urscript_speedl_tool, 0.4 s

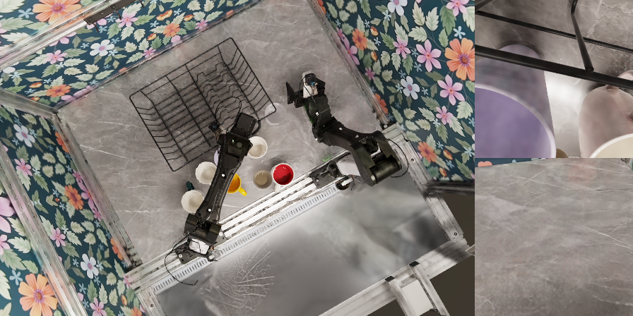R 236 1130 353, -29 39 88, 95 2 30, 96. L -10 1066 86, -1 100 3, 71 -1 70, 43. Camera 1216, 0 100 5, 100 0 0

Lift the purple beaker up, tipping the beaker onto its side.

speedl(in_tool([0.006, 0.000, -0.001, 0.00, 0.00, 0.00]), a=5) # right
rq_move(0) # right
speedl(in_tool([0.001, 0.002, 0.062, 0.11, -0.05, 0.00]), a=5) # left
rq_move(144) # left
